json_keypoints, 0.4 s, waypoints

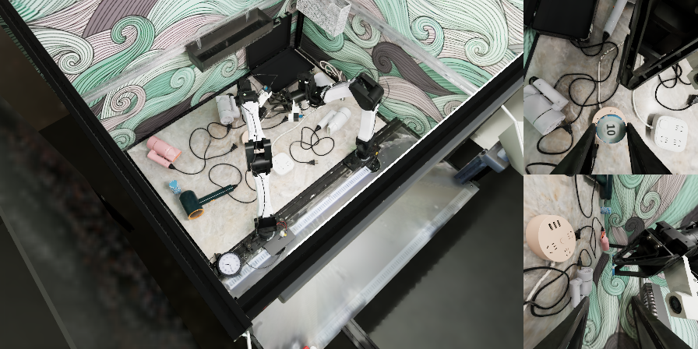R 401 -72 177, 34 92 -19, -2 21 98, 55. L 405 0 180, 11 -50 -86, -98 -22 1, 39. Camera -303 601 1401, 34 -30 -89, -64 -77 1
{"right": {"points": [360.2, -182.7, 199.8, 401.8, -80.0, 140.4, 400.3, -64.4, 213.7]}, "left": {"points": [392.6, 60.0, 283.4, 376.7, -6.3, 180.3, 434.0, 6.4, 180.0]}}

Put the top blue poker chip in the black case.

{"right": {"points": [350.8, -184.0, 206.9, 388.7, -80.0, 147.5, 387.0, -64.5, 220.2]}, "left": {"points": [392.7, 60.1, 283.4, 378.1, -6.0, 180.4, 432.5, 6.1, 180.0]}}
